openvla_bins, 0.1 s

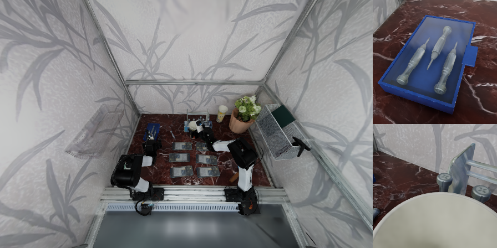R 64 31 946, -55 -49 68, 83 -44 35, 92. L -282 143 937, -27 -38 88, 96 -19 22, 94. Camera 895, 0 -63 -77

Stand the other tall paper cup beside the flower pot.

128 128 128 128 127 127 235 128 128 128 128 128 128 255
